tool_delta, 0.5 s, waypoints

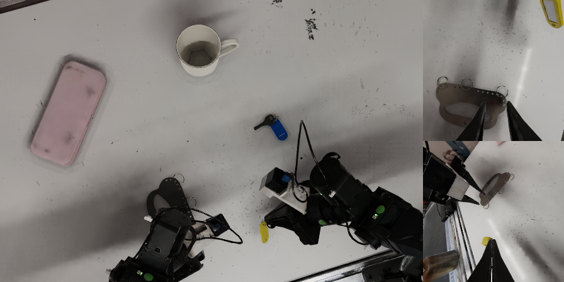R 114 1117 21, -76 63 -14, 26 50 82, 2. L -37 1160 -14, 35 90 27, 52 5 -85, 33. Camera 1197, 0 99 15, 100 0 0

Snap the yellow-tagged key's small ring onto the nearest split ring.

R497495500504499498498 L510507505473550518501
